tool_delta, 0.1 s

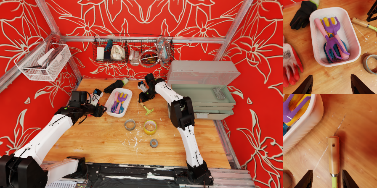R 4 729 561, -44 89 14, 77 29 57, 46. L -253 631 432, 32 72 61, 89 -1 -45, 60. Camera 794, 0 76 65, 100 1 0

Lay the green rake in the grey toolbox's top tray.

R496502507499500499499 L500500500500500500499
